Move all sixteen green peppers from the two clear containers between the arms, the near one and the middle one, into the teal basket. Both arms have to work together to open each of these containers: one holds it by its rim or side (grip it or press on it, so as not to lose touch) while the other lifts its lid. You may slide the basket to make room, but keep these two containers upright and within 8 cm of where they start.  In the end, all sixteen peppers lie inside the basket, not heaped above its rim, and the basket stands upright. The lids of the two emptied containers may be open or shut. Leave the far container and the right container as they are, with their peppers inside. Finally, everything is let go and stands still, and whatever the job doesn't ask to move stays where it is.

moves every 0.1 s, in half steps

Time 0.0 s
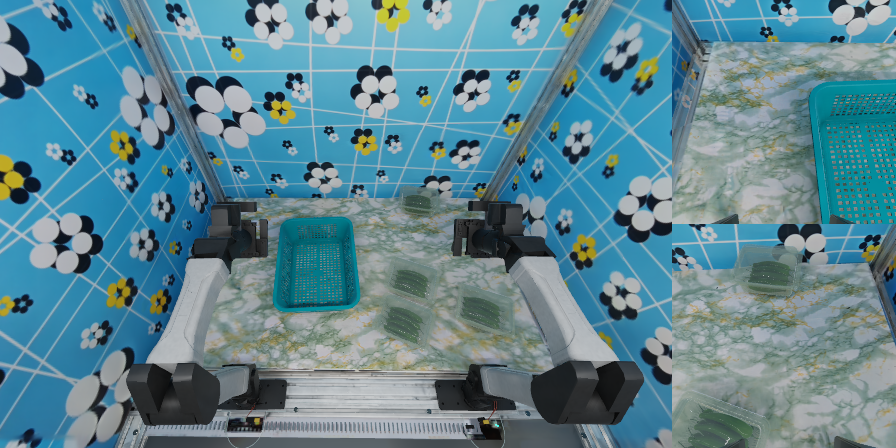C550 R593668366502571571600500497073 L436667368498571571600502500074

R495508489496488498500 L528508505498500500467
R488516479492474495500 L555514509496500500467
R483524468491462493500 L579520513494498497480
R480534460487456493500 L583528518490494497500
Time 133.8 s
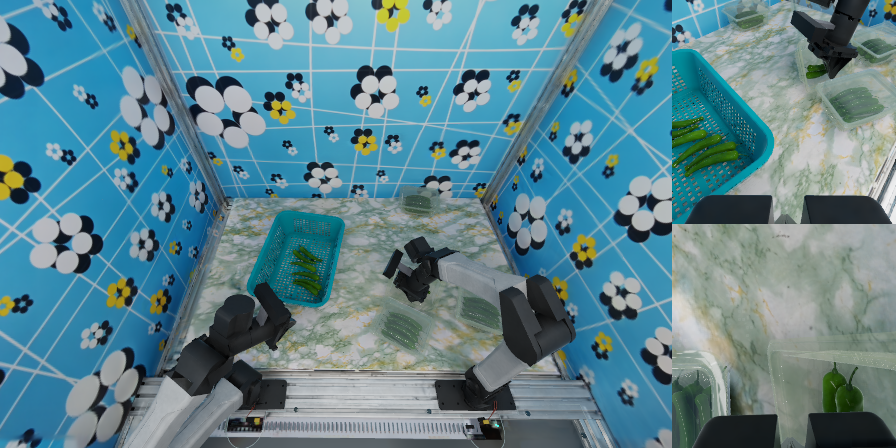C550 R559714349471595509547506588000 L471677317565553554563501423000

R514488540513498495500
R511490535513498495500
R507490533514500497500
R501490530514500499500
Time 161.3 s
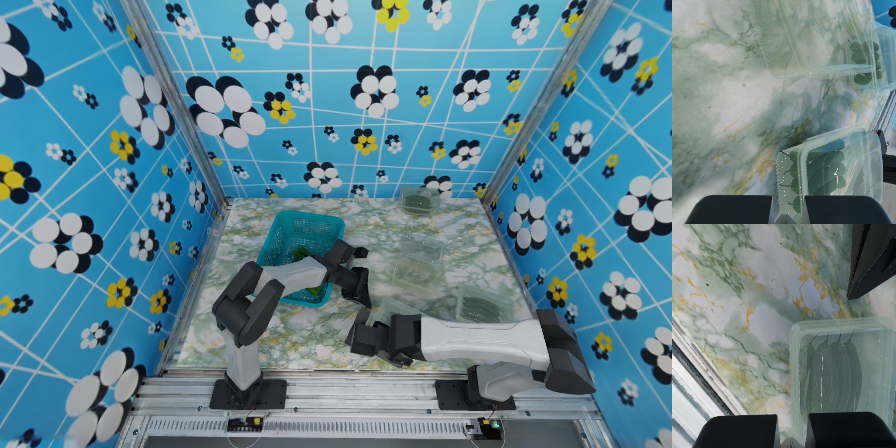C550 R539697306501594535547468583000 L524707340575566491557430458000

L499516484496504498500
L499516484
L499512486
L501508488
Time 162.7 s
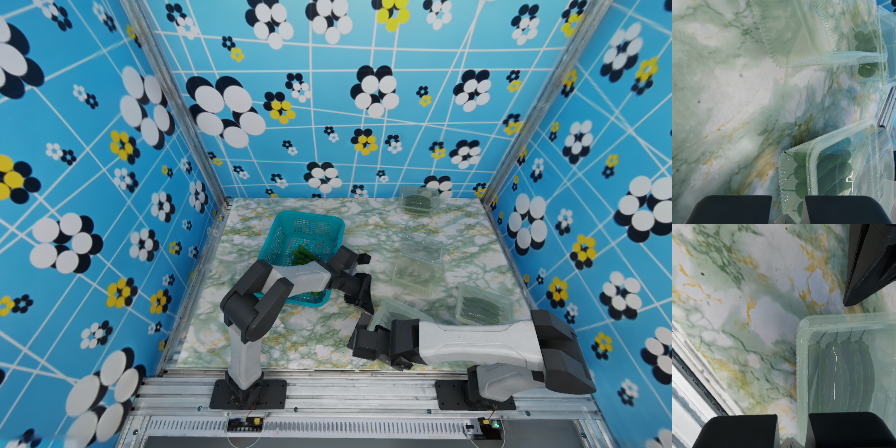C550 R541703306501594535546468583000 L527713337575565488555428459000

R483538512514494517500 L528522507
R482526520517494514500 L528514507
R484518525519496510500 L525506508504494500500
R490508525520498500500 L521496514506492501500
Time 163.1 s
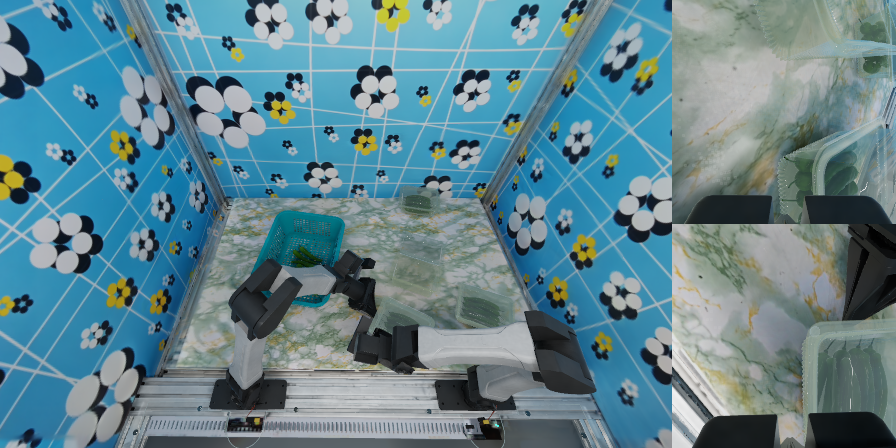C550 R540708307498592538546467582000 L530716335575564485555427460000

R496506524519500492500 L519494516508492501500
R504506522520502484500 L514496517506494501500
R504498524520504482500 L510496517506494501500
R504482522524504484500 L510496519506494501500
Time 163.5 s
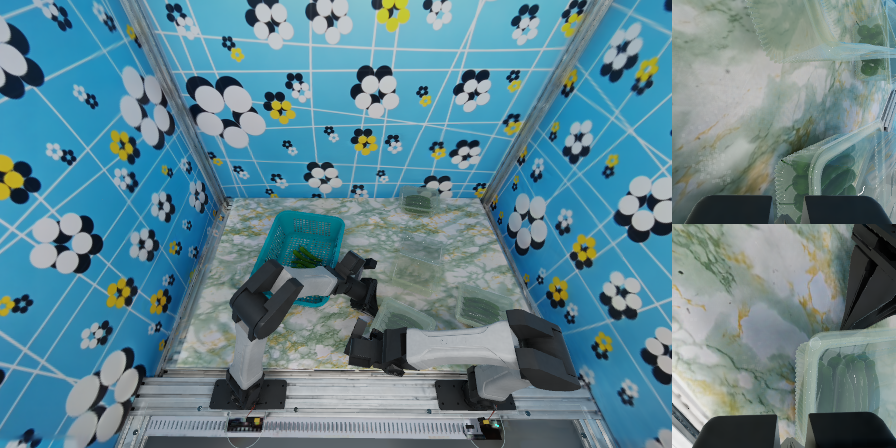C550 R541710309506589545542457580000 L531716334576564486555427460000

R506472521527506486500 L512496519506494501500
R512466519529504487500 L514496521506494501500
R516464520529504487500 L516496522506496503500
R518458524531504487500 L518494524508496503500
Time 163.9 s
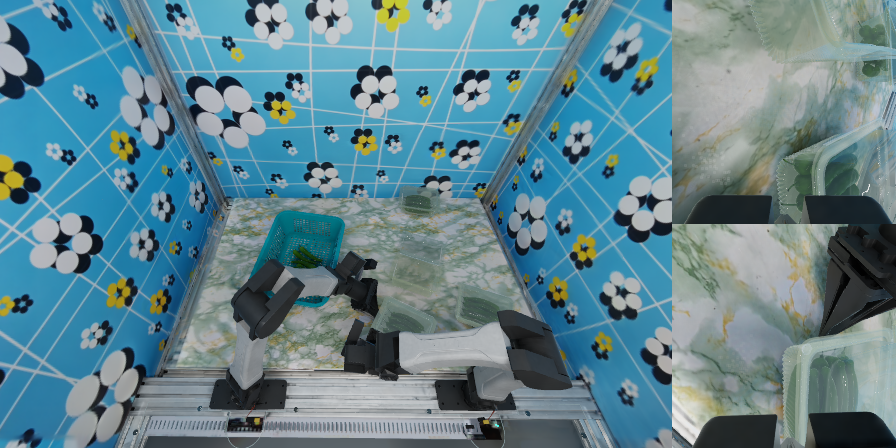C550 R541706311511584554540447575000 L532716334576564486555426461000

R520452526532504485500 L518490526508496501500
R521444530534502485500 L516488526508496501500
R523438532536502485500 L516490526506494501500
R527430537536502483500 L516492526506494503500
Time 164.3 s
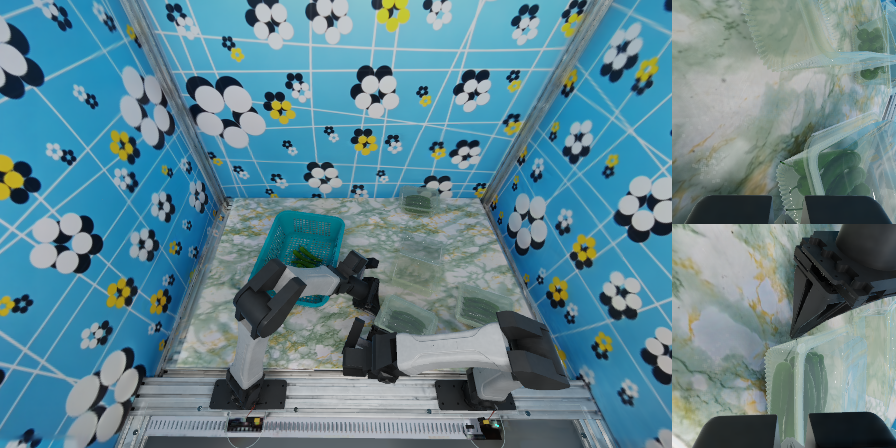C550 R543700314517575564536435567000 L533716335576564486555426460000

R529426539538502483500 L518492524506494503500
R527442537534500483500 L518490524506496503500
R525460532532500485500 L518490524506496503500
R521488528523500490500 L516490524506496503500
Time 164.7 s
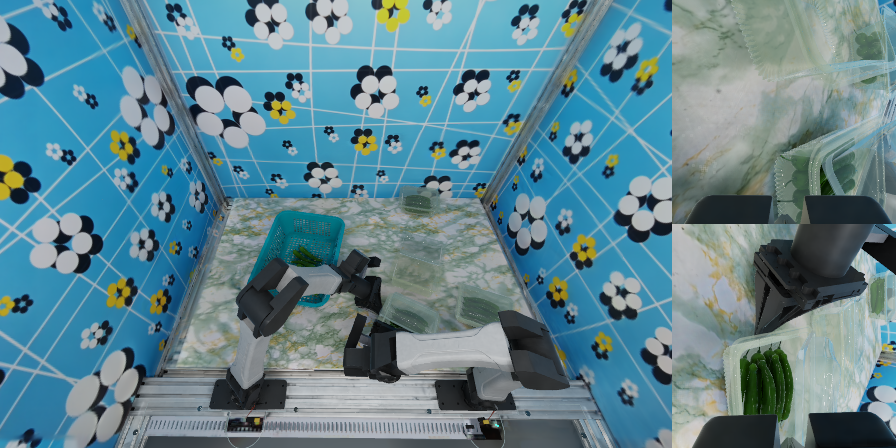C550 R546693318522565573531425558000 L535716336576563487554426460000

R518508524517500494500 L512492521506494503500
R520512524506500499500 L512494521504494504500
R520510526500500504500 L512494521504494504500
R519480536491498515500 L514494523504496502500
